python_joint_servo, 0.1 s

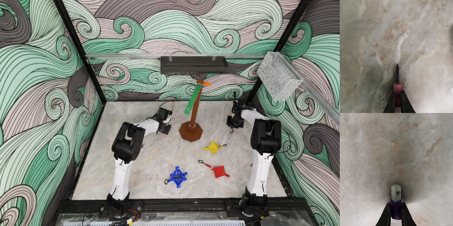R joints -5 129 97 -43 5 12, 486 -363 15, 26 -11 -96, -31 -95 2, 15. L joints -24 124 83 -18 -1 5, 472 95 15, 48 -20 -85, -47 -88 -6, 10. Camera -135 75 876, 65 -1 -76, -1 -100 1
right.servo_j([-0.089, 2.251, 1.693, -0.749, 0.082, 0.212])
right.gripper.move(0.015)
left.servo_j([-0.417, 2.164, 1.445, -0.315, -0.013, 0.094])
left.gripper.move(0.010)

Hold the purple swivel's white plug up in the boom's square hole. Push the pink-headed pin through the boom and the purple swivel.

right.servo_j([-0.087, 2.213, 1.730, -0.820, 0.077, 0.208])
right.gripper.move(0.000)
left.servo_j([-0.413, 2.127, 1.484, -0.389, -0.013, 0.097])
left.gripper.move(0.000)
